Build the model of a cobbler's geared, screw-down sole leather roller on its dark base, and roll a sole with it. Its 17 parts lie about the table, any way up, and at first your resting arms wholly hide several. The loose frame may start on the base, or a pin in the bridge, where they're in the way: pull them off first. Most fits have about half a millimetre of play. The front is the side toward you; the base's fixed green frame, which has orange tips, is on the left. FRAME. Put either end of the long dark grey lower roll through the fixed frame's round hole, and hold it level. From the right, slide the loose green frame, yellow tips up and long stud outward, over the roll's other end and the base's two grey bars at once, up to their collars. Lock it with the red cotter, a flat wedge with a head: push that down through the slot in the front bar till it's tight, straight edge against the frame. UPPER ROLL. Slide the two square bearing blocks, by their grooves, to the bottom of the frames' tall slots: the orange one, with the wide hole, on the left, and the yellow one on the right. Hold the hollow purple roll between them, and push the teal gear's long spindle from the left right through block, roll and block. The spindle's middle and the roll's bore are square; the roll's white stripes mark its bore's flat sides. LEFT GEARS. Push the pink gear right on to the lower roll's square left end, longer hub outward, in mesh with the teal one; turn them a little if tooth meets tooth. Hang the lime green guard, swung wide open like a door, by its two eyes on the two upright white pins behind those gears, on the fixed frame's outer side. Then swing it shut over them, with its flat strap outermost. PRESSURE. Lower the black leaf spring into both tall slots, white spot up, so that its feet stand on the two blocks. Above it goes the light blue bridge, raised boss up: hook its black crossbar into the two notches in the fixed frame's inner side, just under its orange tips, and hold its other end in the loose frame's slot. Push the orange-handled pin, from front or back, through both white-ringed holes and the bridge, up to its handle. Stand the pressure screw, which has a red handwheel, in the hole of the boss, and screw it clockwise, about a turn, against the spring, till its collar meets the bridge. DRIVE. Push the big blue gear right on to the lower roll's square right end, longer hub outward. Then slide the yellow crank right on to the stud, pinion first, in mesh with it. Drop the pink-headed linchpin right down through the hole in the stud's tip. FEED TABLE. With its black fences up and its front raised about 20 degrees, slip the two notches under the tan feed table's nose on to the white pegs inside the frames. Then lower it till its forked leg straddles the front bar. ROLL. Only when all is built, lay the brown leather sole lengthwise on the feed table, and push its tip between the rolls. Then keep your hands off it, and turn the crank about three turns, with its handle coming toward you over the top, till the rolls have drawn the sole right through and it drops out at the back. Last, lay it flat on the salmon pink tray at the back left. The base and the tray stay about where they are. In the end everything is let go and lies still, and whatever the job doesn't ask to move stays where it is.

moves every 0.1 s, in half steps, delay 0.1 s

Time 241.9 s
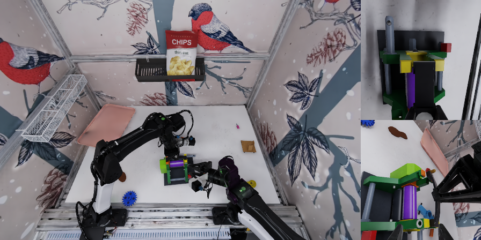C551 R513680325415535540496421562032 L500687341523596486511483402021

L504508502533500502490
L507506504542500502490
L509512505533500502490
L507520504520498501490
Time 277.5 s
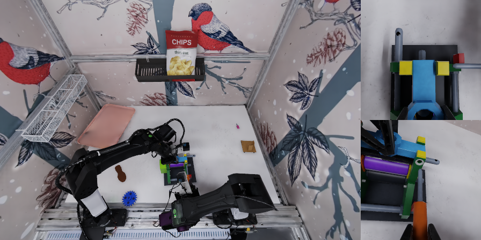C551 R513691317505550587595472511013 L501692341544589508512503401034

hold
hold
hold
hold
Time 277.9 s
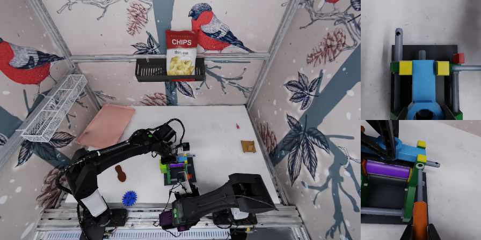C551 R513690318504548587596473511013 L501692341544589508512503401034

hold
R501500503
R501498507
R500498509
R498498508
R498498508
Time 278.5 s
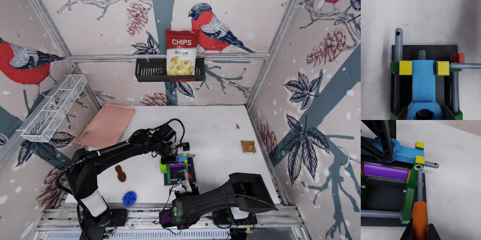C551 R513691319505548587596473509013 L501692341544589508512503401034

R497498510
R498498508
R499500506
hold
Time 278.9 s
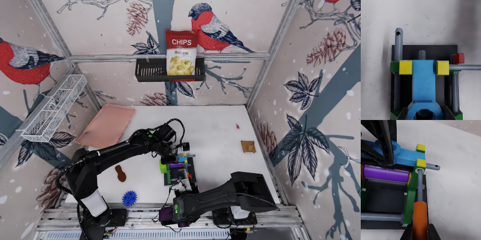C551 R513690320504548587596474510013 L501692341544589508512503401034

hold
hold
hold
hold
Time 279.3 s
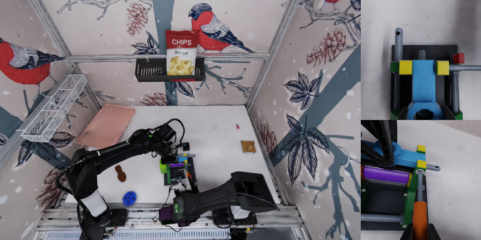C551 R513690320504548588596474510013 L501692341544589508512503401034

hold
L500496500497500501490
hold
L502496501
L504496502
L504496502
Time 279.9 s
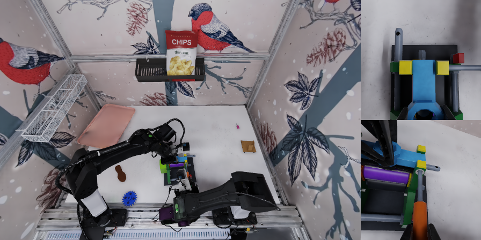C551 R513690320504548588596473510013 L501692341544589508512503401034

L504496502
L504496502
L504496502
L504496502
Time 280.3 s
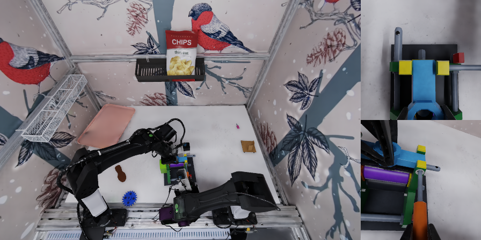C551 R513690320504548588596473510013 L501692340543590507511502401034

L504496502
L504496500
L502494501
L500494500
L500496500
L500496500
L500496500
L500496500
L500496500
L501498498
R500500504
R499500511502500501490
R501500512
R500500513
R500500518
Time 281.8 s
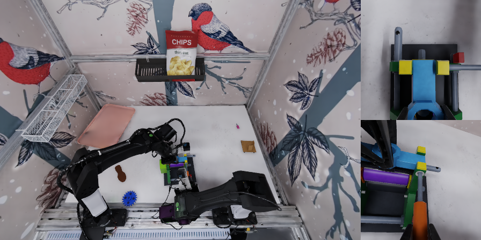C551 R513690321504549587596475510013 L500692341543590507511502401034

R500500518505498498490
R500500518
R500500521
R499500522
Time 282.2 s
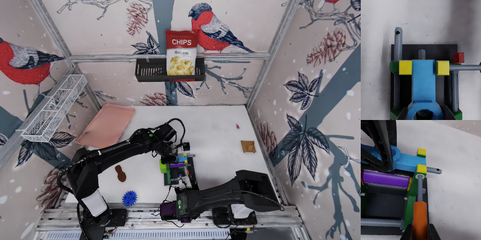C551 R513690323502549587596475511013 L500692341543590507511502401034

R499500524
R500500525
R499500522
R500498521
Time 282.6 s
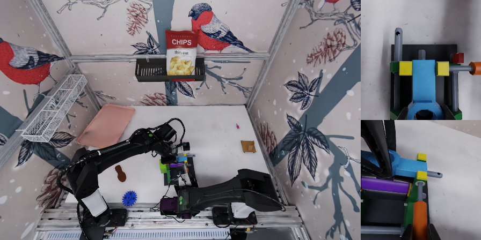C551 R512690326502548588596475511013 L500692341543590507511502401034

R499498522
R500498521
R500500521
R500498521
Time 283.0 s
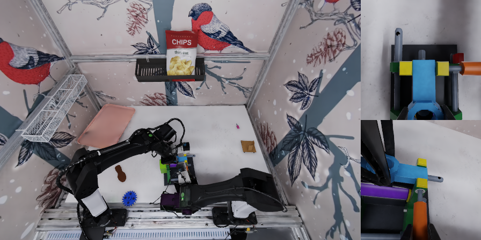C551 R512690328502548588596475511013 L500692341544590507512502401034

R500498521
R500498521
R499500522
R500500521
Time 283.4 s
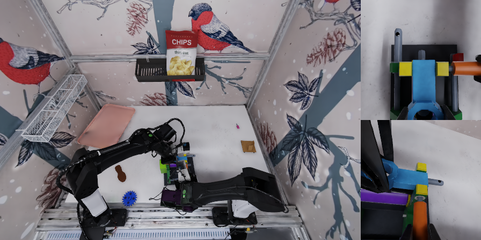C551 R512690331502548588596475511013 L500692341544590507512502401034

R501500516
R502500510
R501500507
R501498507
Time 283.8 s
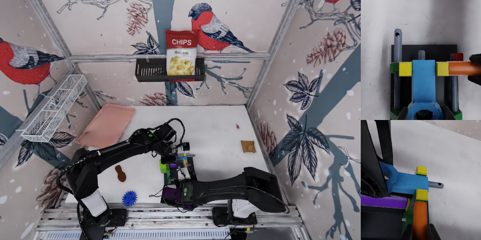C551 R512690332502548588596474512013 L500692341544590507512502401034

R501500507
R501500507
R501500507
R501498507
R501500503502502501514 L501500498500500500514
R498500499500500500514 L501500498500500500514
R500500500500500500512 L501500498500500500513
R496500495 L500516509504500505500
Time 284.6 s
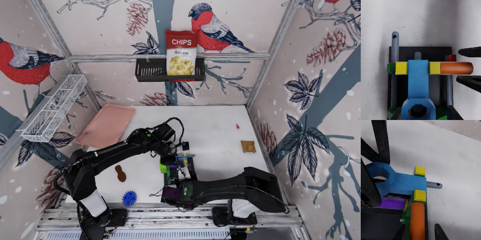C551 R512690332503548588596473511026 L501688339547588506512500401046

R493496487 L485508512503500511500
R493490478 L467486514503500511500
R491484470 L448466547512502524500
R487478464 L433448584524504535500
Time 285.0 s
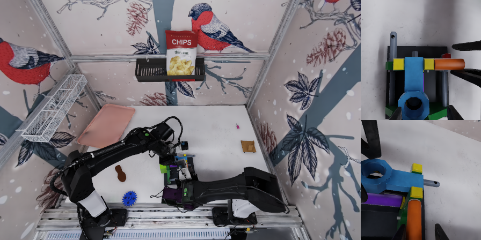C551 R513690331504548587595472512026 L499686338546589505512499401046

R495478466490504511500 L415480622535510554500
R507484470481508515500 L393540638533514574500
R517494480465512522500 L369596637527520591500
R521498486456512531500 L357610635523524598500
